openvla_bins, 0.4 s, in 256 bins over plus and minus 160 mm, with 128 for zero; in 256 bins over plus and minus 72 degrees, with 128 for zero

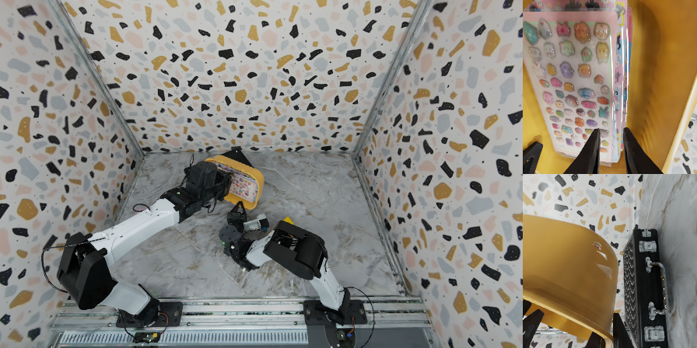R -81 119 872, 9 -75 66, 0 66 75, 6. L -114 12 820, 38 -29 88, 23 -89 -40, 24. Camera 880, 1 -64 -77

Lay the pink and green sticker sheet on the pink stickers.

128 128 128 128 128 128 0 132 123 136 128 128 128 70
